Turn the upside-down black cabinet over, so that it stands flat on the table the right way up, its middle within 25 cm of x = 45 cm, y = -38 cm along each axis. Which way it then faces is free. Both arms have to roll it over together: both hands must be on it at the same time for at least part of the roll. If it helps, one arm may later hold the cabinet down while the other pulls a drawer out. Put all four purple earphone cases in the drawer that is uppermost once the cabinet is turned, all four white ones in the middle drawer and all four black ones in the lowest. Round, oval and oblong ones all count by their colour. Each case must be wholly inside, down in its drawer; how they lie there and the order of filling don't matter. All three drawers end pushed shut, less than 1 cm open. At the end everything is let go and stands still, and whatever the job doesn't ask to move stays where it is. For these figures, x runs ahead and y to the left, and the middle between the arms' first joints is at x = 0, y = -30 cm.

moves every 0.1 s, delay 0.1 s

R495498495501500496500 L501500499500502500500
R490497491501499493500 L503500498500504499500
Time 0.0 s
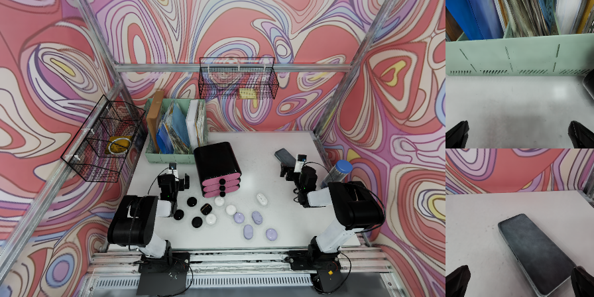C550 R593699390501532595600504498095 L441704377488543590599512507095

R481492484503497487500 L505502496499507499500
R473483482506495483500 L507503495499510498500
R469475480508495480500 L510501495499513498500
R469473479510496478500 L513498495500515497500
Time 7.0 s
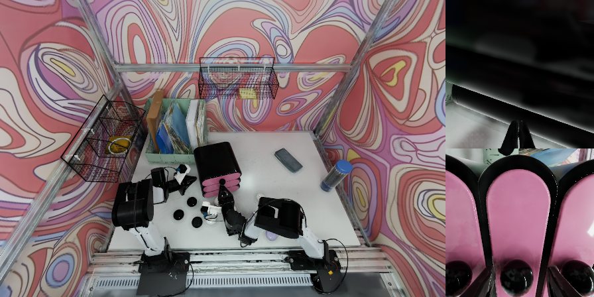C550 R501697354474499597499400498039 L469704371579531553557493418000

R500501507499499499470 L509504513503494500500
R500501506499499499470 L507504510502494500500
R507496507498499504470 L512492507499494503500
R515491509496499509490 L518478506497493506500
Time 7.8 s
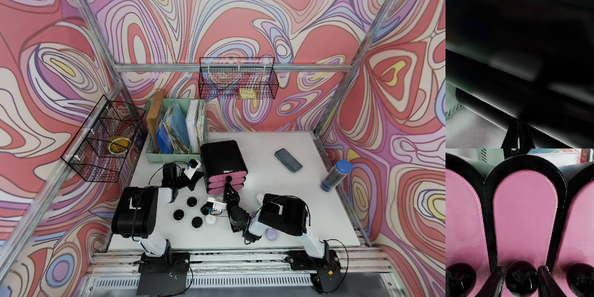C550 R508696358477500597509400502030 L478698375569540560566499425000

R518482506492495531490 L523472509492488511500
R518483506492494532490 L524476508491488511500
R517485505492494532490 L524480508491487511500
R516486505492494533490 L523483508490487511500
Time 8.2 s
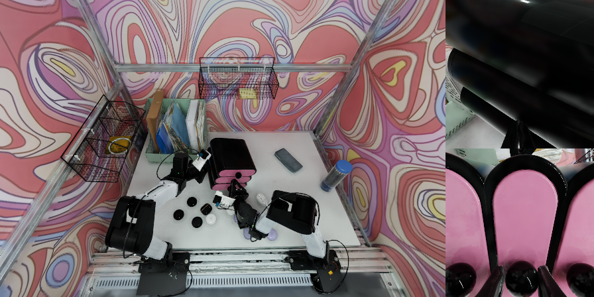C550 R515693360478500598532406507030 L487687379560550563571504430000

R513488508492495533490 L520488512490486511500
R510490512492495533490 L517492517490486510500
R503492516492496534490 L510502523490485511500
R498493519492496534490 L504511526489485511500
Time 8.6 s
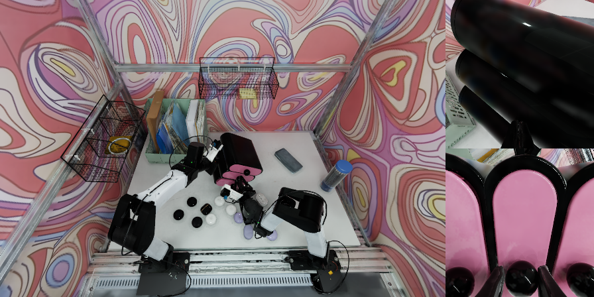C550 R522690364481500598556418511030 L497677383551557565575508434000

R492495521492496534490 L498511528490485511500
R487497525493496534490 L497507531491486511500
R484500528493496533490 L498503533492487510500
R483502530494497533490 L500501534493487510500
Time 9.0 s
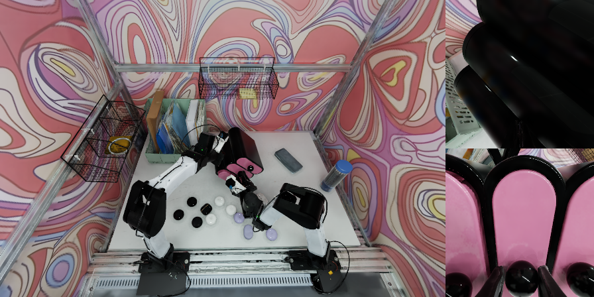C550 R523689371485499599577438511030 L500677393539566564580510441000

R482504531494497532490 L499503534493488510500
R482505532494497531490 L499507533493488510500
R481507532495497530490 L498510532493488509500
R481509532495498529490 L498513532493488509500
